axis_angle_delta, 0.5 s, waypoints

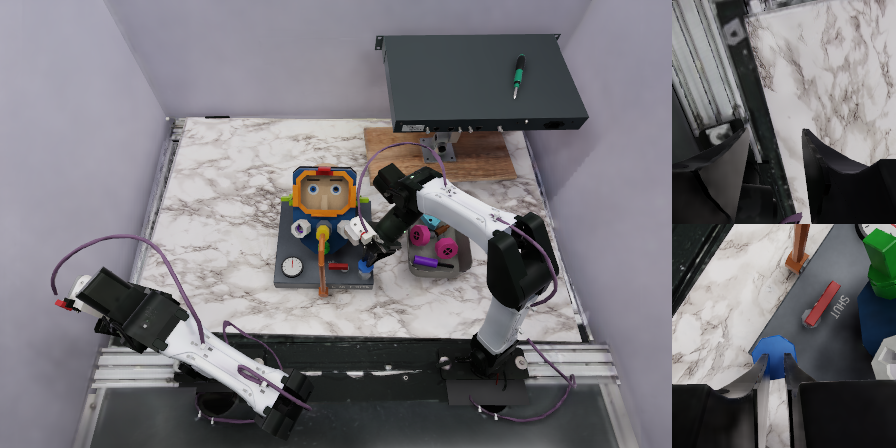R 216 -40 119, -43 62 -66, 83 56 -1, 12. L 70 416 178, 31 56 -77, 95 -27 19, 44. Camera -164 42 956, 49 -1 -87, -1 -100 1

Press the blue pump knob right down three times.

right position: 0.0 -0.5 3.1; rotation: -0.72 -0.69 0.00 1.4; gripper: 1.2
left position: 0.0 0.0 0.0; rotation: -0.73 -0.04 0.69 0.1; gripper: 4.4
